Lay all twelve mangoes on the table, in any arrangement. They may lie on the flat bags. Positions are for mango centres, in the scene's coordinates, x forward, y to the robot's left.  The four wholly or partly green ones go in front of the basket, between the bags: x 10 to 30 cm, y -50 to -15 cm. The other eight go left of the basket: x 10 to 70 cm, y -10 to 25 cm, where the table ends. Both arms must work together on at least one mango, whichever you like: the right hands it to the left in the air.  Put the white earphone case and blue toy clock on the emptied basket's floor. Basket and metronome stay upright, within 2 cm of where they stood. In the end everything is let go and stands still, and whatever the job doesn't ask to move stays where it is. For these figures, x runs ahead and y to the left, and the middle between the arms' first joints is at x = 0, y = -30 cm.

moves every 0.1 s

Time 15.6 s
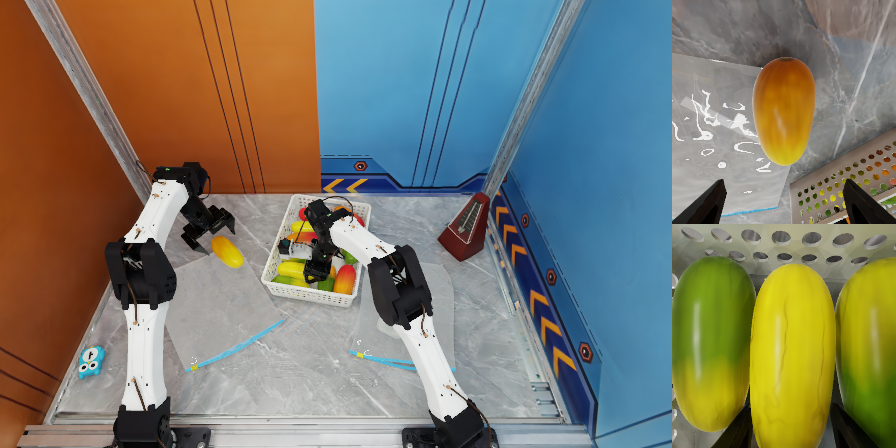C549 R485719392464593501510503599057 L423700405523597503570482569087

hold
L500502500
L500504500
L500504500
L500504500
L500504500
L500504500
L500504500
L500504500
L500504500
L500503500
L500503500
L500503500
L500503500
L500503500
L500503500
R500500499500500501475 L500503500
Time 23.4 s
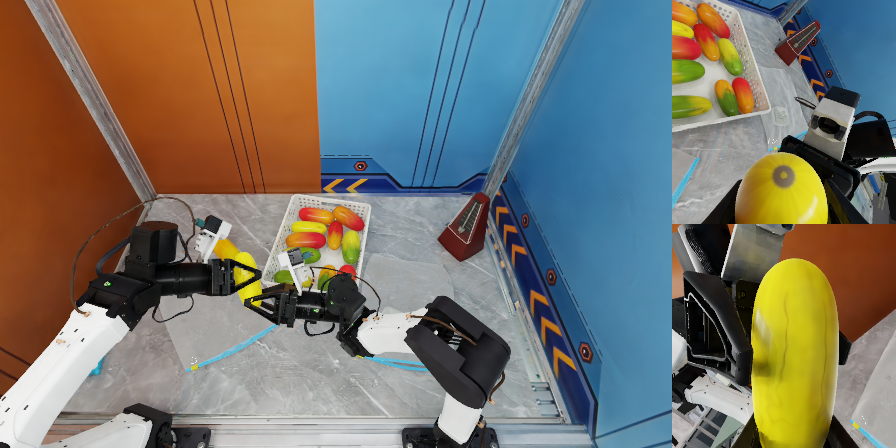C549 R459660340401487503493572569039 L463654350581546537558432456051

L500500500500500500479
L501499499500501499492
L501499498500501499493
L501499499500501499494
L501499499500501499504
L501499498
L501499498
L501499498
L501499499
L501499499
L501499499
L501498498
L501498499
L501498499
L501499499
L501498499
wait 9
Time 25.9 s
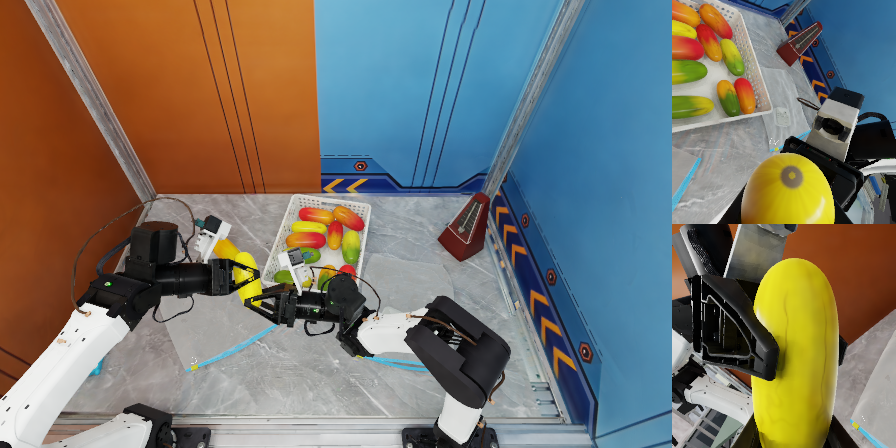C549 R459661340401487503493572569039 L462654350581546537559432457044

R500499500500500500539
R500499500500500500539
R500499500500500500524
L497502504501497502500
L496502504501497503500
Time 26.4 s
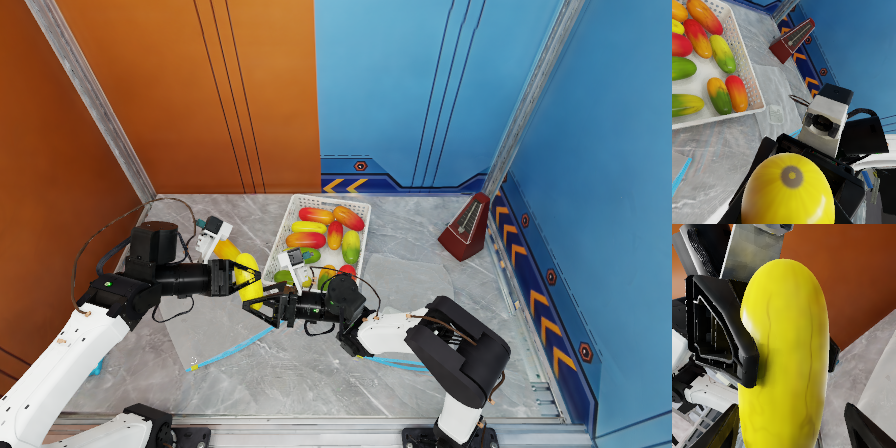C549 R459661340401487503493572569076 L464653349583544534555429455044

L496502504501497503500
R510499500 L488498501501497503500
R519500500 L481494497501498503500
R535505502501502498500 L466502495497493508500
R548506507503504497500 L455512493493489512500
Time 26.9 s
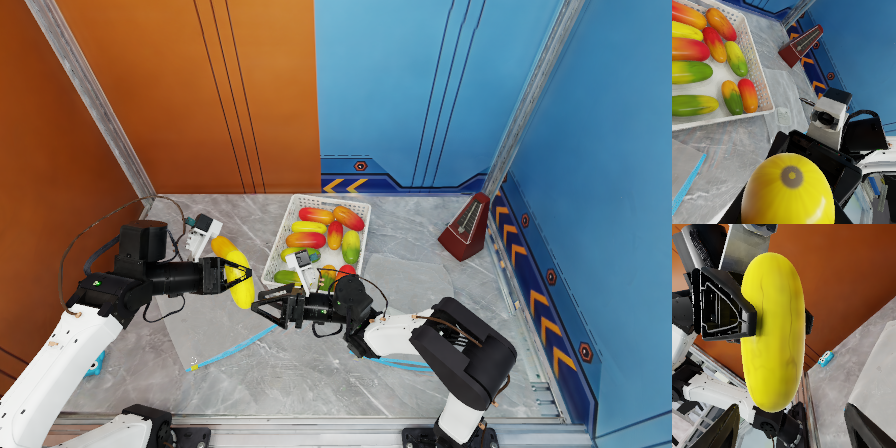C549 R465663341401490505496573568076 L457652350579547539561432459044

R542511525510510490496 L448530493486486519500
R529518540515515483500 L444545494480483524500
R515527550518516474500 L441555495476483527500
R509531557518516469500 L438561495473484529500
R508532561519513464500 L436561494471487530500
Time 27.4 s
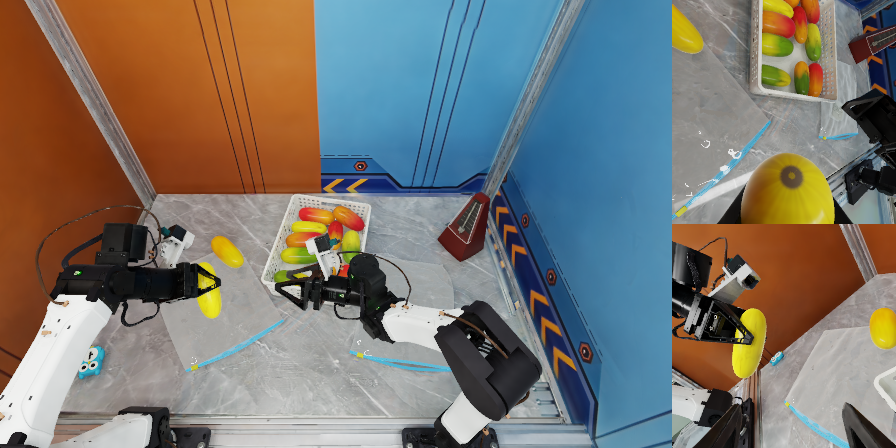C549 R474668358403509522523557579073 L437667351554574540583446489044

R510538562518511461500 L435559493470490531500
R511550561514507457500 L434556491468493530500
R514559558511503454500 L433555489467496529500
R516560554509498454500 L434553488465500527500
R517558551508494454500 L435552486465502525500
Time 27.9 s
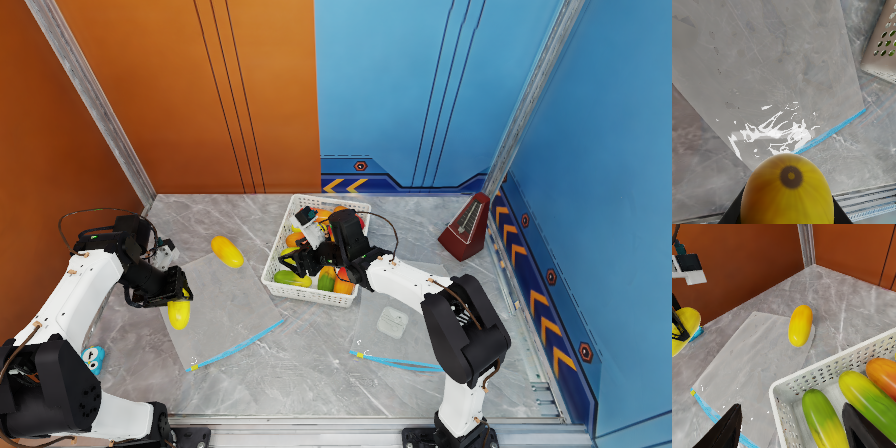C549 R475679384418545534548522585073 L413689354522597511596476513044

R518557547506489455500 L443548484467505521500
R519557543504485456500 L450545481470506517500
R520553533501484461500 L462543480476506512500
R522549522499485466500 L471544481480505509500
R520540509496487473500 L481539482486504506500
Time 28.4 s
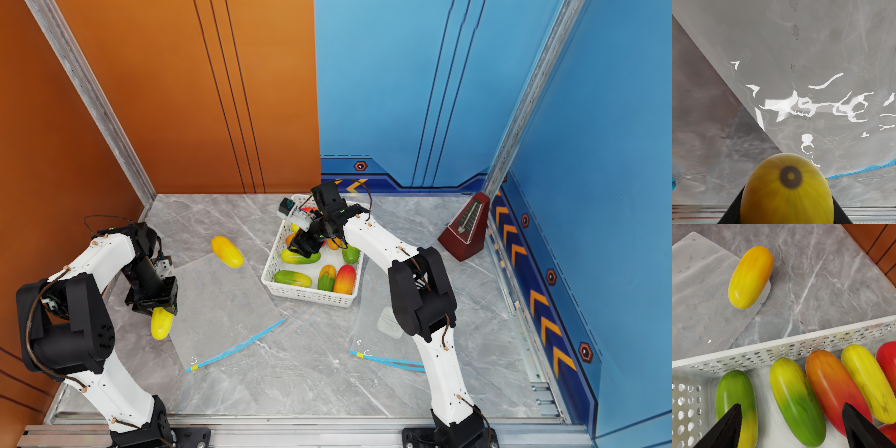C549 R476693404439574529538494592073 L398707353506599485599496512044

R517531503496490480500 L489538481489503504500
R514522498496493487500 L493531481491501502500
R513516495496496491500 L495526483493501501500
R511512495496498494500 L496522484493500501500
R508509498497499496500 L496520482492500500500
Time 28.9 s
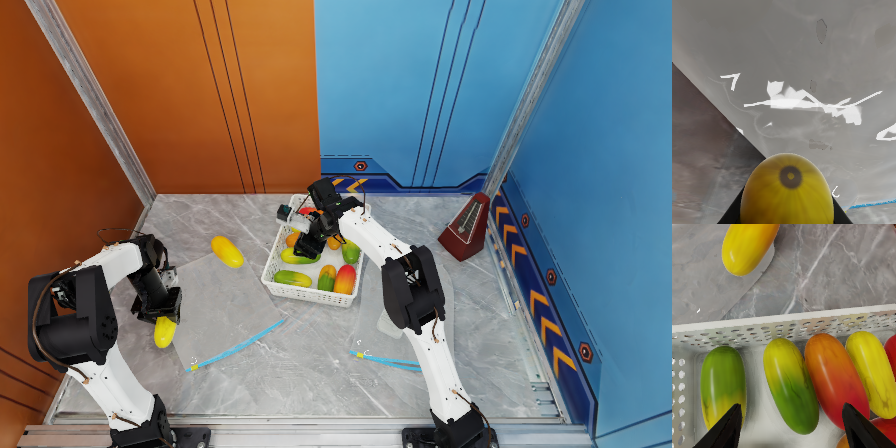C549 R479698404447581524530492595073 L397717353503599483599499511044

R506508500498500498500 L496515482492500500500
R506508501 L497511481491500500500
R505508500 L497508480491500500500
R503506500 L498507479491500500500
R501504499 L498506478490500500535
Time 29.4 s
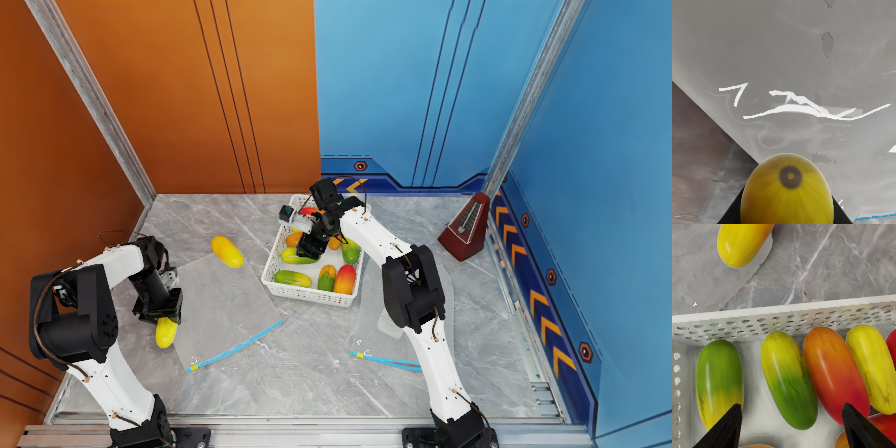C549 R481699404448582523530492595073 L397719353503599485599499511050

R500502498 L498506478490500500535
L498504481491500499520
L499503484492500499500
L500500489495500499500
L501499494
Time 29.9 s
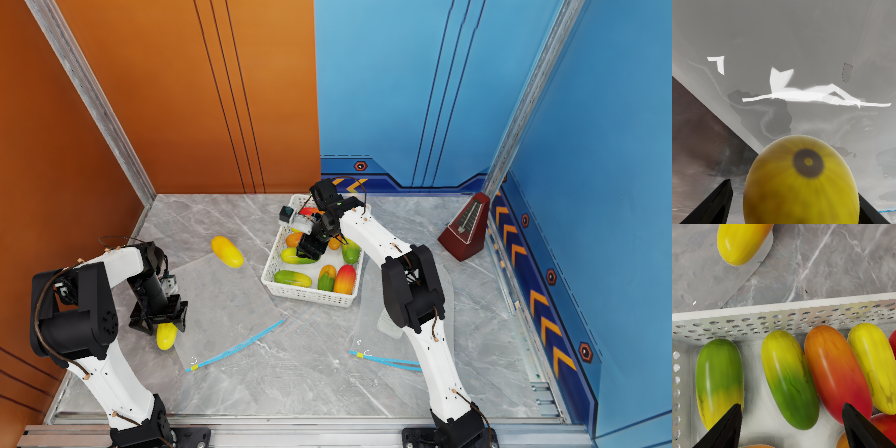C549 R481700404448583522530493595073 L396720348503597477599499511078

L501499497
hold
hold
hold
R499498500
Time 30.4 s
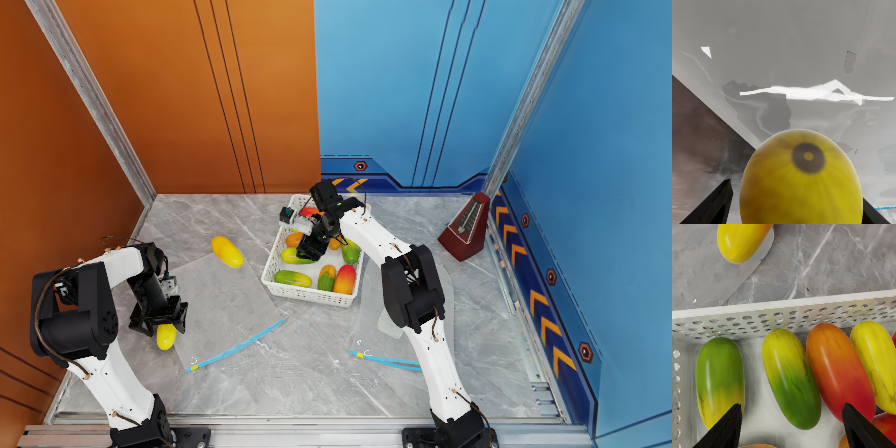C549 R481700404449583522530493595073 L396720348503597476599499511078

R499497501
R499497501
R499497501
R499497501
R499497501
R499497501
R499497501
R499497501
R499497501
R499498501
R499498501
R499498501
R499498500
R499498500
R499498500
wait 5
R497502501501495499494 L500490502
R494506501503491498494 L500480503
R490516502505484497500 L499465504
R487533499504478495500 L499453505
R489550497502478494500 L500451503
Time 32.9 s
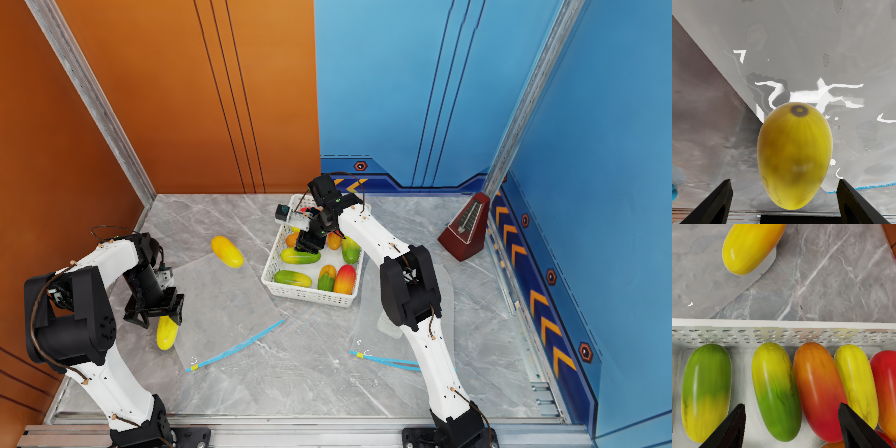C549 R478699407446580524517483597068 L396711351503598479599500511078

R490556494500480494500 L501454498
R494550491499486495500 L502470494495500499500
R495542494499491498500 L502484492495500499500
R496535496499494499500 L502493493496500499500
R498538496498496499500 L502495495
